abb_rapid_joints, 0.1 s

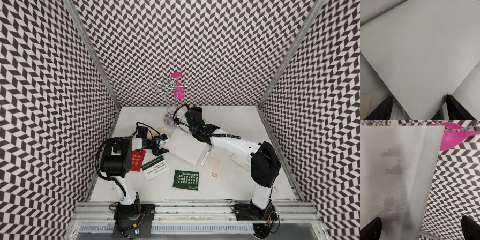R joints 44 108 88 -10 40 -70, 456 -12 228, 92 -1 -40, 40 1 92, 93. L joints -2 108 52 -10 49 64, 363 169 27, 25 -76 -60, -96 -27 -6, 67. Camera -108 61 881, 63 1 -78, 0 -100 -1
T_ROB_R: MoveAbsJ [44.2,108.4,88.2,-10.1,40.3,-70.1], vmax, fine, tool0;
T_ROB_R: g_MoveTo 92.6;
T_ROB_L: MoveAbsJ [-1.6,107.8,52.3,-9.5,48.7,63.9], vmax, fine, tool0;
T_ROB_L: g_MoveTo 67.2;

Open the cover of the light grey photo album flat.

T_ROB_R: MoveAbsJ [39.9,111.5,91.8,-11.9,34.6,-71.6], vmax, fine, tool0;
T_ROB_L: MoveAbsJ [-1.8,108.3,52.3,-9.5,48.3,63.8], vmax, fine, tool0;
T_ROB_L: g_MoveTo 67.5;
